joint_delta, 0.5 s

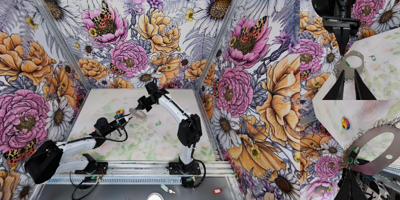R joints 30 105 98 -54 -40 78, 322 10 232, 1 75 -66, -59 -53 -61, 2. L joints -33 70 20 47 18 35, 274 60 205, 63 -78 -5, -66 -50 -56, 21. Camera -149 -83 875, 65 1 -76, 0 -100 0

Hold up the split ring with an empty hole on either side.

R498511504469479504498 L496501515500491501501
